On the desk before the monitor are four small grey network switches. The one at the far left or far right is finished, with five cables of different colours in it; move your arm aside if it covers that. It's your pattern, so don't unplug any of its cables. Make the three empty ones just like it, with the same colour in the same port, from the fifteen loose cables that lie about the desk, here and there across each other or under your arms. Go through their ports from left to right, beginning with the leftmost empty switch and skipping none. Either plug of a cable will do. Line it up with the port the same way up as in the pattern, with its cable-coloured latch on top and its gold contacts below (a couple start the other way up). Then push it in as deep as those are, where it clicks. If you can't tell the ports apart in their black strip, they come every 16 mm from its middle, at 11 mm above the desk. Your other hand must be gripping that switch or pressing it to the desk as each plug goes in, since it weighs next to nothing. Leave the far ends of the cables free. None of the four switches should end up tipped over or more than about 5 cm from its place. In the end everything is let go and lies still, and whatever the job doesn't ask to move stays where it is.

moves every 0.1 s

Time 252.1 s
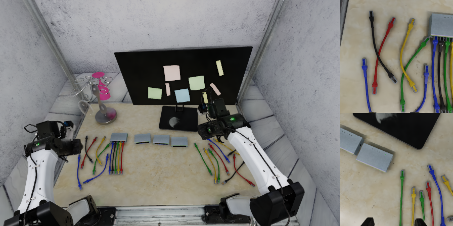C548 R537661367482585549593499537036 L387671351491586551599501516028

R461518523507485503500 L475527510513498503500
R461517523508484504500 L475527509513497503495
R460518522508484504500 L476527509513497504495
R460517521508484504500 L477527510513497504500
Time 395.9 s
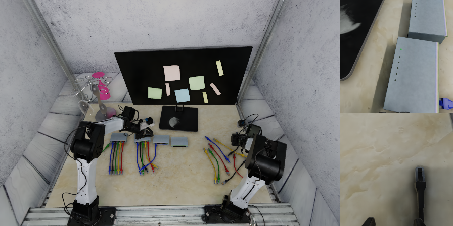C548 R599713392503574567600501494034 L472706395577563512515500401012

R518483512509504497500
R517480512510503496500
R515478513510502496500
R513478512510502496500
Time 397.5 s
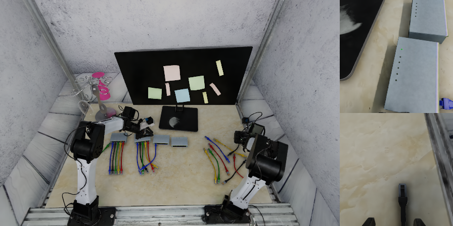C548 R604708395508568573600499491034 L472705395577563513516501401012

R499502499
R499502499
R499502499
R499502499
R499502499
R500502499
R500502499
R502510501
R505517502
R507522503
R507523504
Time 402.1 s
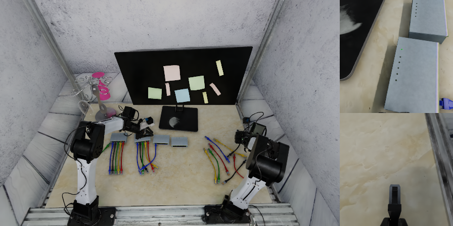C548 R603704394506568573600499492006 L472705395577563513516501401012

R463435476500500499495
R456449471
R454458469496502501495
R457468471497503501495
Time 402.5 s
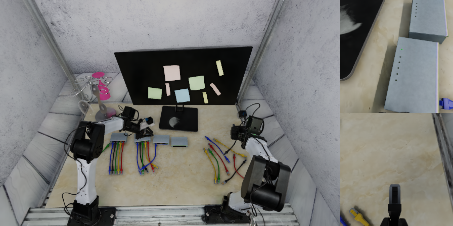C548 R588685388504566575600499496006 L472705395577563513516501401012

R462476473497504501495
R468482476498506500495
R469485477498506500495
R468484478499506499495
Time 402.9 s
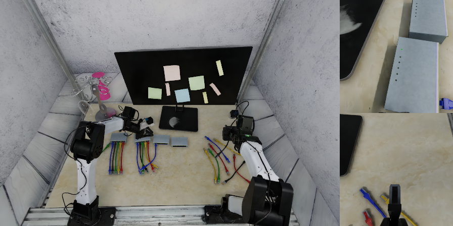C548 R574679381502569572600500498006 L472705395577563513516501401012

R470483480501506499495
R470484481501506499495
R470485481502507499495
R470486482502507499495
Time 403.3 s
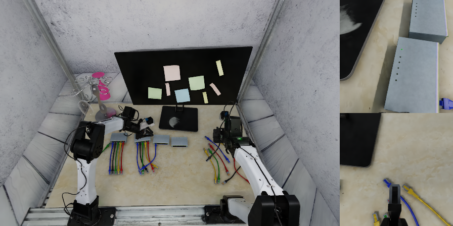C548 R562676376501570571600499499006 L472705395577563513516501401012

R470486483503508499495
R472486484504508499495
R473485486505509499495
R473483487506509500495
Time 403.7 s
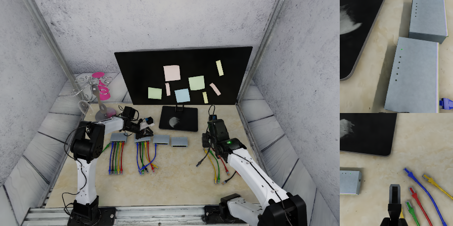C548 R547676369501573568600498501006 L472705395577563513516501401012

R472481489507509500495
R472479491508509501495
R471481492508510501495
R471485492507510501495
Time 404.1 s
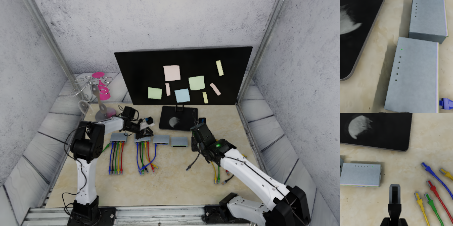C548 R534675364501573569600497502006 L472705395577563513516501401012

R471486493507510501495
R471486493507510501495
R470486493508510502495
R470486494508509502495
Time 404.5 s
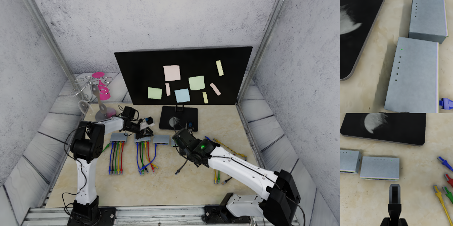C548 R520676359503573568600495501006 L472705395577563513516501401012

R469488494508509502495
R468488494508508502495
R468488494508508503495
R468490495508508503495
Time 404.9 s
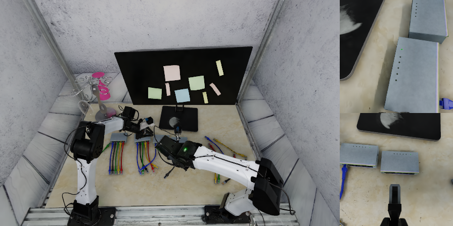C548 R507677355504573569600495500006 L472705395577563513516501401012

R467491496508507503495
R467493496507507502495
R466496497507506502495
R466498498507506502495
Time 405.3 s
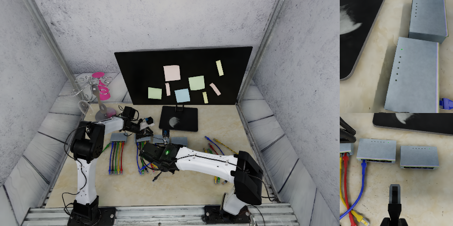C548 R496679353505573568600495499006 L472705395577563513516501401012

R467500498508505502495
R470506502508505502495
R471511505508504503495
R474513509507504503495
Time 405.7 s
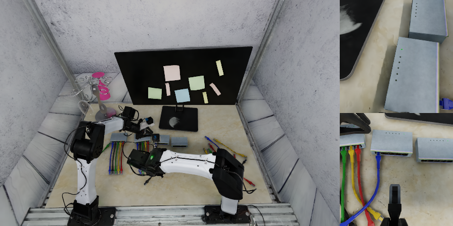C548 R484687351507573568600493497006 L472705395577563513516501401012

R481517515508504504495
R486520519508503505495
R492522522508503505495
R497528525508502503495
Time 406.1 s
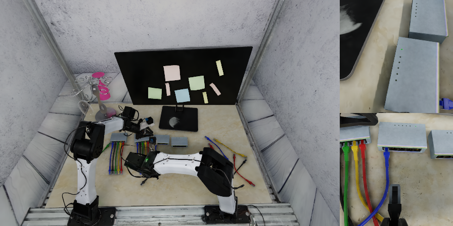C548 R480695353506573569600495496006 L472705395577563513516501401012

R500531527507501502495
R499531527507501502495
R497525528507500503495
R495519528507500503495
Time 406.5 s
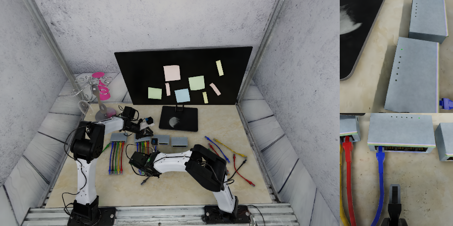C548 R481709361508571569600494495006 L472705395577563513516501401012

R496514526506500503495
R497510523505500503495
R498507517505499503495
R498504515504499502495
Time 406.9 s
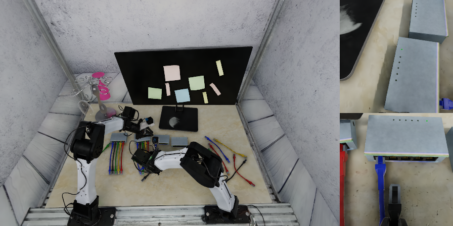C548 R481714367507571570600496495006 L472705395577563513516501401012

R499501513504499501495
R499500514504500501495
R499498514504500501495
R499498514504501501495
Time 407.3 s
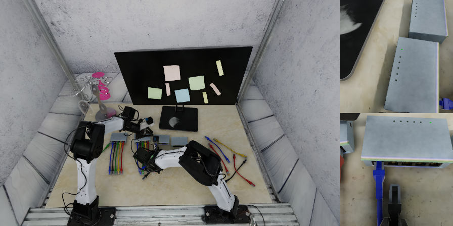C548 R481716369506571570600496496006 L472705395577563513516501401012

R498497514504501501495
R497496513504501502495
R496493511504500502495
R496491509505500503495
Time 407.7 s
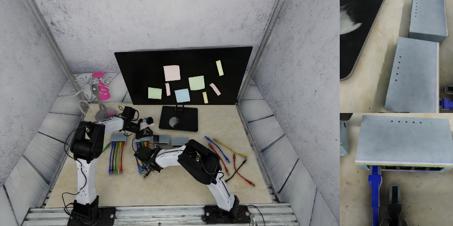C548 R482717371507571570600495496006 L472705395577563513516501401012

R496491507505500502495
R496491507505501502495
R498491506504501502495
R498492506504501502495
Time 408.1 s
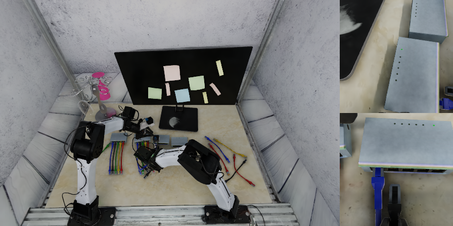C548 R481717371506571571600496496006 L472705395577563513516501401012

R498492506504501502495
R499493505503501501495
R500494504503501500495
R501494503
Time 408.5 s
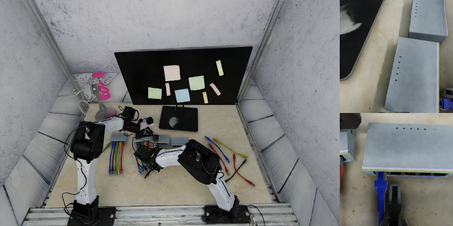C548 R480716372505570572600497496006 L472705395577563513516501401012

R501495502
R500496501
R500497501
R499497501
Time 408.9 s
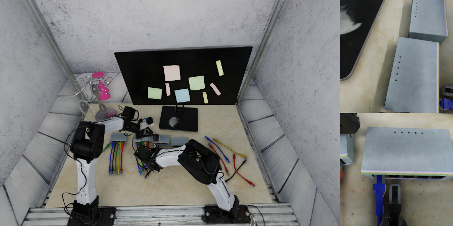C548 R481716373506569573600496495006 L472705395577563513516501401012

R499498500
R499498500
hold
hold
R500501500502500501495 L509502501
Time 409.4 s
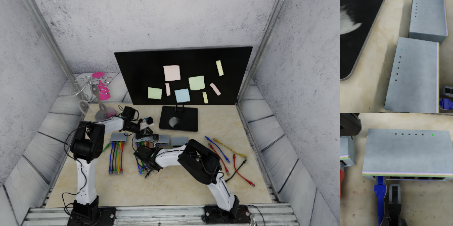C548 R481715373506568573600497495006 L472705395577563513516501401012

R499504500504499502495 L518505501
R500504500504499502495 L518505501
R502505498 L516512502
R502504498 L511517505
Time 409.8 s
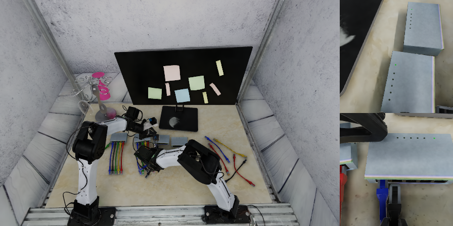C548 R480715374504566575600499495006 L478705394578562512514501401012

R502504498 L509521506
R503505499 L505525501
R503505499 L502524498
R503505500 L499523496
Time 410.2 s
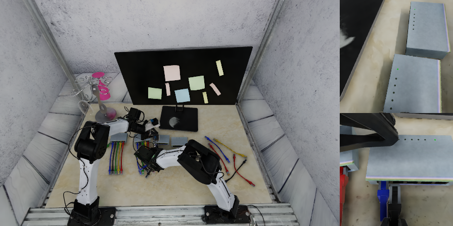C548 R480715374504565576600499496006 L480707395578561513515502401012

R502504501 L497523495
R503505502 L498522495
R503505502 L498519496
R502505501 L499516498
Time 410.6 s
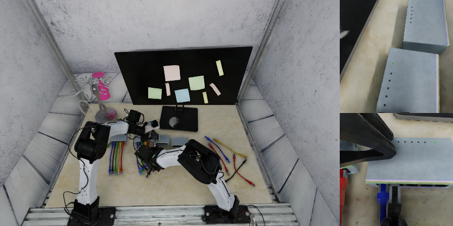C548 R480715375504565576600499496006 L479710393578561513515502401012

R502505499 L499514499
R502506499 L499514499
R502506499 L499514498
R502505499 L499514498
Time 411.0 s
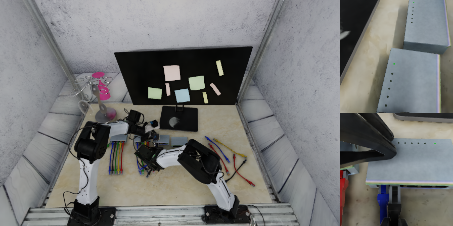C548 R480715375503565576600500496006 L479710394578561514515503401012

R502506499 L499514498498500502500
R502506498 L499513498498500502500
R502505500 L498513498498500502500
R501505502 L498513497498500502500
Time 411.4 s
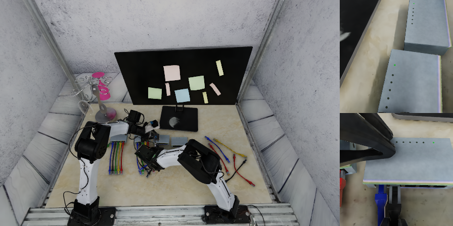C548 R481715375504565576600499496006 L480710394578560514515503401012

R500504502 L498513497497500503500
R500504501 L497513497497500503500
R500504501 L497513497497499503500
R499504501 L497512497497499503500
R500503501 L497513497497499504500
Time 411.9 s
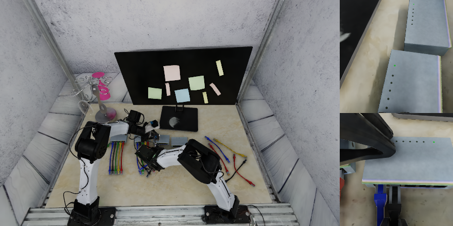C548 R481716375504565576600499496006 L480710394579560514515503401012

R499502501 L497513497497499504500
L497513497497500504500
R498499500 L497512497497500503500
R498499500 L498512496497500503500
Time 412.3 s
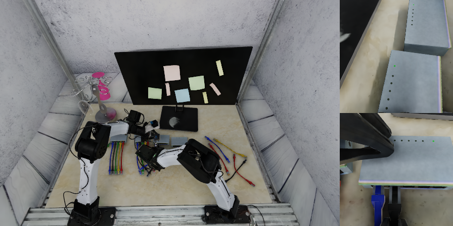C548 R481716376504566575600499496006 L480710394579560513515503401012

R498499500 L497511497497499503500
R498499500 L497511497497499503500
R498499500 L497512496497499503500
R498499500 L497512496497500503500
R498499500 L497512496497500503500
R498498500 L497512496497500503500
R498499501 L497512497497499504500
R498499502 L497512496497499504500
R499499503 L497512496497499504500
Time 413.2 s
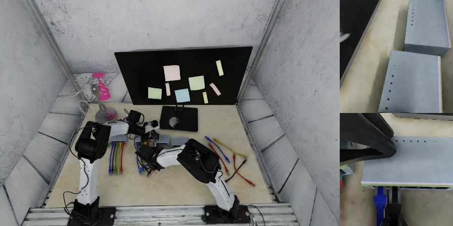C548 R481716376504566575600499496006 L480710394579560513515503401012

R499499504 L497512496497499504500
R500499506 L497512496497500504500
R500499507 L497512496497500504500
R500499508 L497512496497499503500
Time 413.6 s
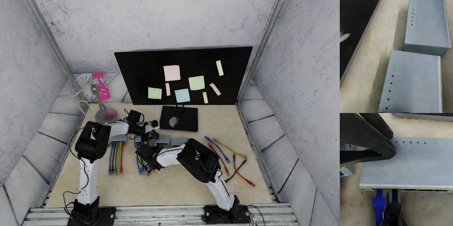C548 R481717377504566575600498496006 L480710394579560513515503401012

R500499508 L497511497498499503500
R500498507 L497511497498499503500
R500498507 L497512496497500504500
R500498507 L497512496497500504500
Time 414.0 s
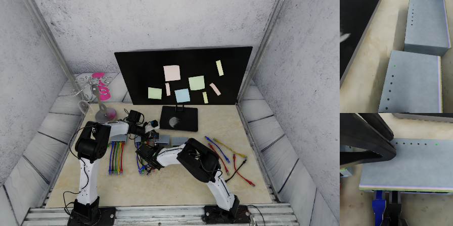C548 R481717377504566575600497497006 L480710394579560513515503401012

R500498506 L497512496497500504500
R500498506 L497511497498499503500
R499498505 L497511497498499503500
R499498504 L497511497498499503500
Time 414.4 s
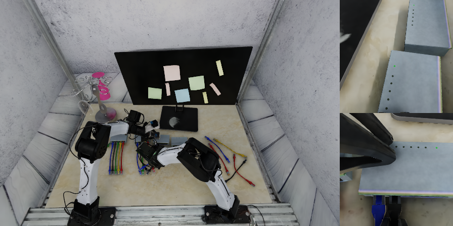C548 R481717378504566575600498496006 L480710394579560513515503401012

R499499501 L497512496497500504500
L497512496497500504500
L497512496497500504500
L497511496497499503500
L497511496497499503500
L497511496497499503500
L497512496497500504500
R500500500500500501514 L497511496497500504500
R500500499500500501510 L497509496497500504500
R501499498500500501511 L497506497497499503500
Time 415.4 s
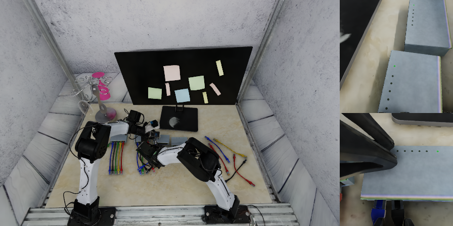C548 R480716379503565576600501496016 L480710394579560513515503401012

R504500494 L498504497497499503500
R505489491 L499484499497499503500
R505478490 L500464501498500504500
R507470492498495497500 L492452499498495504500
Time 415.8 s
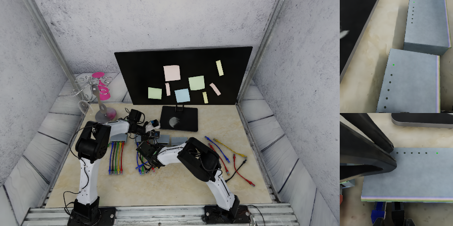C548 R480716379503565576600501496018 L480710394577562512515500401012

R507462496499490498500 L484439498500491502500
R508465499499482498500 L474435496502488499500
R512476500498476497500 L468436495504486498500
R512489500498472495500 L460448496503485498505
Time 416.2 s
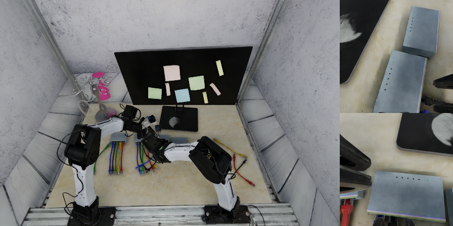C548 R483704383493564577600502508018 L473697391573566519525499403012

R507493500498469496500 L456459496502485499505
R502493501499466497500 L456465495502486499507
R500491501500465499500 L456467493503486499500
R499491501500464500500 L456468492504486498507
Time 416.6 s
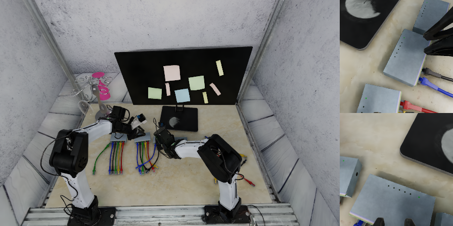C548 R487704387478565573595499530018 L461694389569568527538498408020

R498493499500464500500 L456469493505486498505
R497495497500463500500 L456471494505487498507
R496496495500463500500 L456473495506487499505
R496498493500462501500 L457476495506487499507
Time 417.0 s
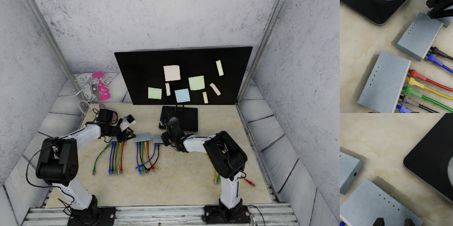C548 R490703393457564563582498557018 L445692385562569537553497415030

R496500493500462501500 L457478493506487499500
R494502493500462501495 L457480493506487499505
R494506493499462501495 L457482494506487499500
R495512489497462500495 L457484495507488500500
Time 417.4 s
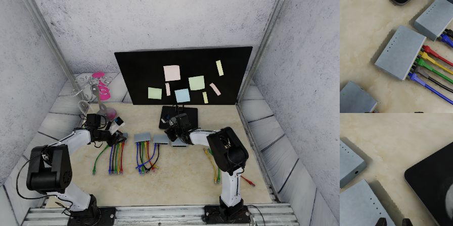C548 R491702398442562553565496576014 L432692382557570544563497423035

R496515486495462500500 L458487495507488500500
R497517483494463500500 L459490495508488500500
R497518481494463501500 L460493496508488501500
R495515475493471501500 L461496497509489501500
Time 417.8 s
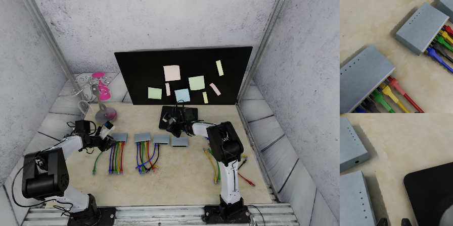C548 R492705403430562536540493591012 L419696377550571550574495433035

R494512471492480501500 L462497499509489502500
R493507468491487502500 L474492502510493502500
R492504472492490502500 L478492504510494503500
R493503476492493502500 L481492506510495503500
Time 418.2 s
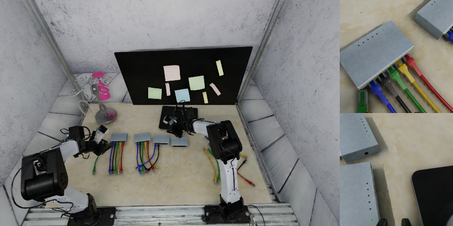C548 R493707401426562526528493596012 L410702375543572555581495442035

R493503478492494502500 L479495505509494502500
R494502481493495502500 L482493505509495502500
R495502485495497501500 L485494506508495502500
R498501490497498501500 L488494506507496502500
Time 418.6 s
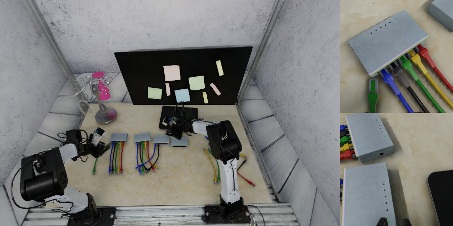C548 R491708397424562520524498597012 L406705374539571558584498446035

R500501495 L488495506506496501500
R502500497 L488494506506496501500
R502499499 L489494506506496501500
R502498501 L490494505506496501500
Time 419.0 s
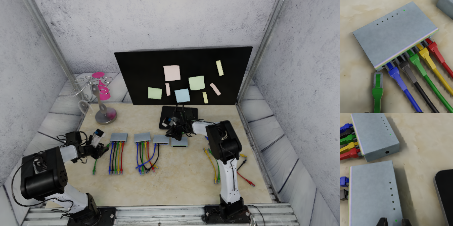C548 R491709395424562517523501597012 L403708373536571560586499449035

R501497502 L490493505506496500500
R501496502 L490491506506497500500
R501496502 L492489507506498500500
R501496502 L494487507506499501500
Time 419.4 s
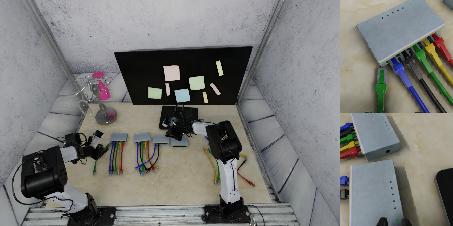C548 R491709394424562517523501597012 L402709373535571561587499451035

R501496503 L495486506506499501500
R500497502 L495486506506499500500
R500498502 L495486506506499500500
L496487505505499500500
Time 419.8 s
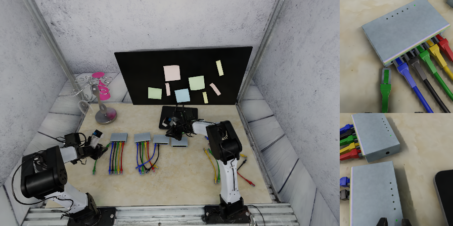C548 R491708395424562518523501597012 L401709374534571562588500452035

L499488504504500500500
L501490503504501500500
L501493502
L501497501
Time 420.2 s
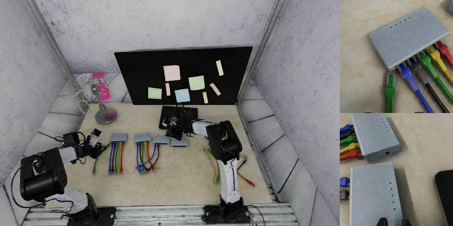C548 R491708395424562518523501597012 L401706375533569564588502452035

hold
hold
hold
hold
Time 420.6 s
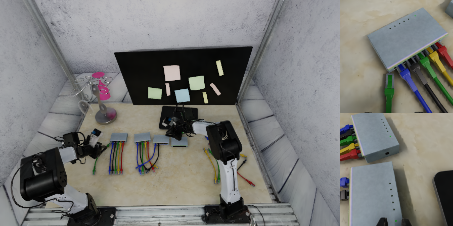C548 R491708395424562518523500597012 L401706375534568565588501452035

L499508501
L498515502500501500500
L498521502
L498524500498502500500
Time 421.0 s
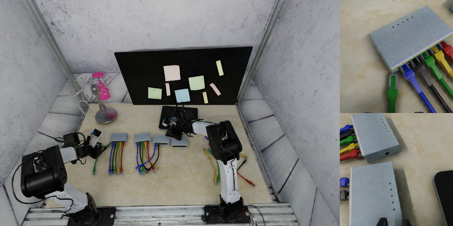C548 R491708395424562518523500597012 L400709376534568565588502452035

L499520500
L499516501
L500514502
L500515501
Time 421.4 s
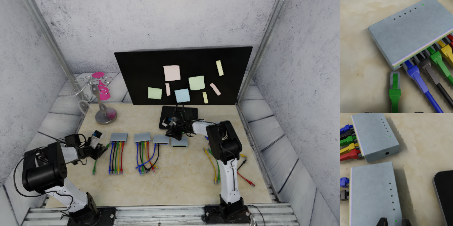C548 R491708395424562518523500597012 L400712376535568565587502451035

L500516500
L500516499
L501513498
L501510498
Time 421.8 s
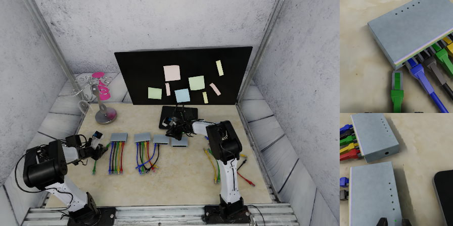C548 R491708395424562518523500597012 L399714377535568565587502451035

L501508498
L501509497
L502509497
L502509497
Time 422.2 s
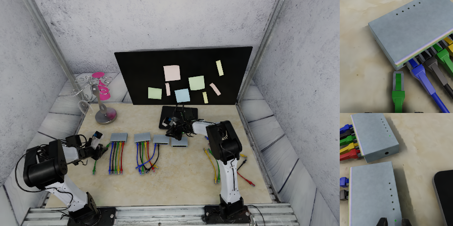C548 R491708395424562518523500597012 L399715377535568565587503451035

L502508497
L501505497
L501502498
hold
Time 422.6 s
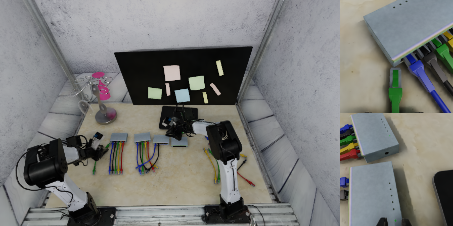C548 R491708395424562518523500597012 L399716377535568564587502450035

hold
L500501499499500499465
L500501500500500499465
L500501500500500499484
